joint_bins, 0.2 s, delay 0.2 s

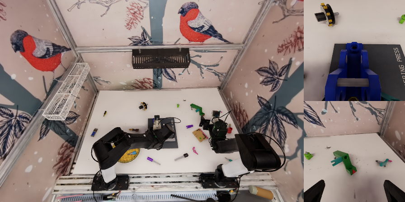R joints 0 87 13 58 7 2, 362 -327 106, 95 -13 -29, -14 -99 0, 89. L joints -57 102 53 -6 -41 -44, 309 35 77, 78 1 -62, 1 -100 0, 41. Camera -119 63 883, 64 0 -77, -2 -100 -1

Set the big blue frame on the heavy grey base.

128 128 128 128 128 128 255 132 130 136 118 134 126 0
